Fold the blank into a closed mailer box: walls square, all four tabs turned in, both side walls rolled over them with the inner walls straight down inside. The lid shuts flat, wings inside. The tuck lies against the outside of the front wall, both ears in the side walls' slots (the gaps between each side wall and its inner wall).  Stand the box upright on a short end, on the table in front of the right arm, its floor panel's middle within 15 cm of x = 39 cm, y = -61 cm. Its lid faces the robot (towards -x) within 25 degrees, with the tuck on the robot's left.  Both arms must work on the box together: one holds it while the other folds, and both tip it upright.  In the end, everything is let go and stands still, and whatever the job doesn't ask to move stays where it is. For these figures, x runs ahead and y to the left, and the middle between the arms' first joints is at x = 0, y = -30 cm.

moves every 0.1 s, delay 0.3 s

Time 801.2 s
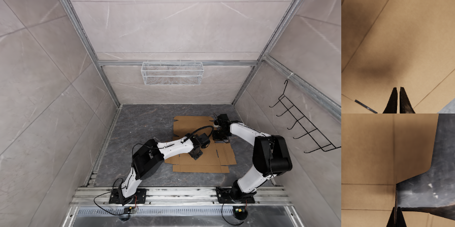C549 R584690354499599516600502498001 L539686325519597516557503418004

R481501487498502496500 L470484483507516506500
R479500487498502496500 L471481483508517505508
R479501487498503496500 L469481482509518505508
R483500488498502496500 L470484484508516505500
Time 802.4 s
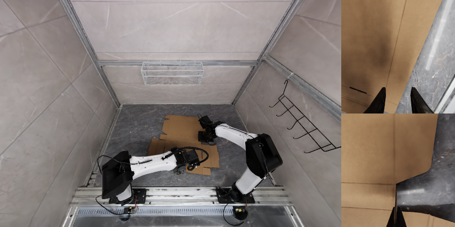C549 R560689351498598517599505486001 L512683303505598519507518402037

R508504489496496493522 L482509495505508503500
R508504489496496493522 L493500501505504500500
R508504489496496493515 L502491505505502496500
R509504489496495493500 L503490505505501496500
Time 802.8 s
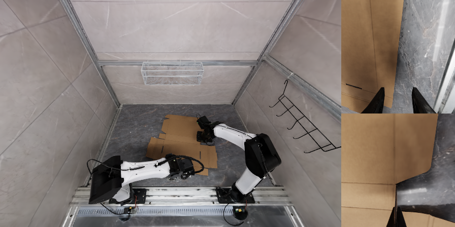C549 R558689350498598517599505484004 L503685297499598520490520403038

R507504490497495494500 L501490504504500496500
R506503492498496496500 L500490504504500497500
R504488495498497497508 L500492503503500497500
R503472496499498498508 L499496502
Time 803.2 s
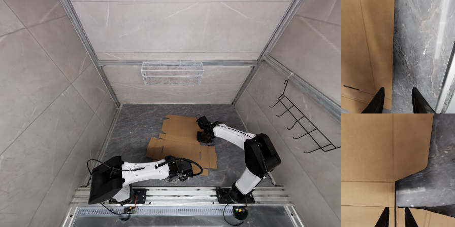C549 R558689350500599517599503484022 L502687297499598522488521403038

R501459498 L498500501
R495464497502491501500 L498501500
R491475491503483502500
R488487485502476503494
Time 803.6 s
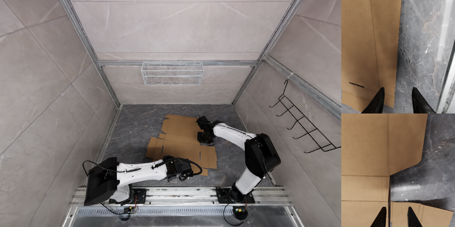C549 R560687348504599513599498486029 L502684298502597525488525404038

R485494484502473503494
R484497485502471504494
R482496487503471505500
R480495489504470506495
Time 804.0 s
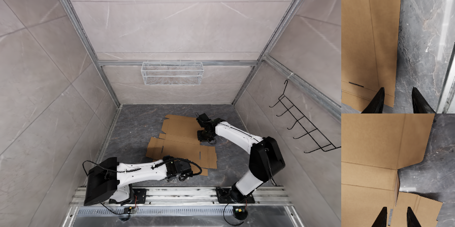C549 R557680346502599516600498502026 L502684298501597525488525404038

R479494491505470507500
R479494490505470507495
R479494490504470507500
R478493490504469507495
